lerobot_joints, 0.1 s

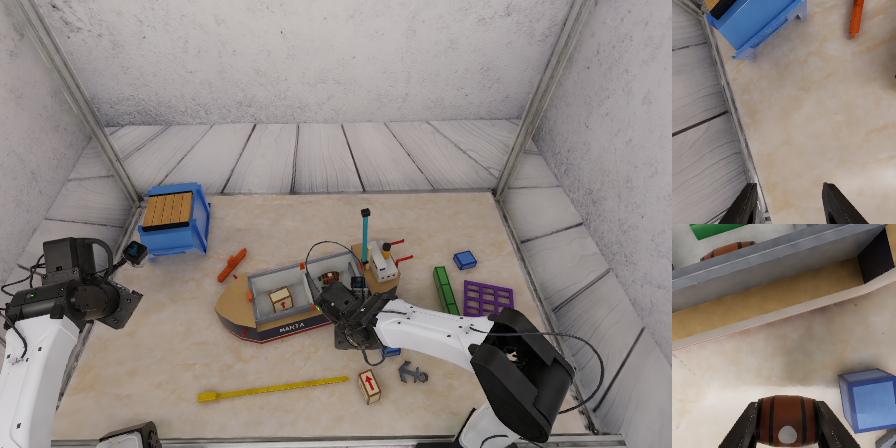R joints 49 90 53 -38 16 47, 244 -99 58, 38 1 -92, -2 -100 -2, 42. L joints 14 61 60 -56 0 40, 261 372 201, 53 14 -84, -33 -87 -36, 44. Camera -136 -49 865, 66 -1 -75, -2 -100 -1
{"right_j1.pos": 49.0, "right_j2.pos": 89.7, "right_j3.pos": 53.3, "right_j4.pos": -38.0, "right_j5.pos": 16.5, "right_j6.pos": 47.2, "right_grip.pos": 45, "left_j1.pos": 13.6, "left_j2.pos": 60.9, "left_j3.pos": 59.9, "left_j4.pos": -56.0, "left_j5.pos": -0.3, "left_j6.pos": 39.8, "left_grip.pos": 47}

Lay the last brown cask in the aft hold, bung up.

{"right_j1.pos": 48.9, "right_j2.pos": 89.9, "right_j3.pos": 54.3, "right_j4.pos": -38.7, "right_j5.pos": 16.8, "right_j6.pos": 46.8, "right_grip.pos": 34, "left_j1.pos": 13.6, "left_j2.pos": 60.9, "left_j3.pos": 59.9, "left_j4.pos": -56.0, "left_j5.pos": -0.3, "left_j6.pos": 39.8, "left_grip.pos": 47}
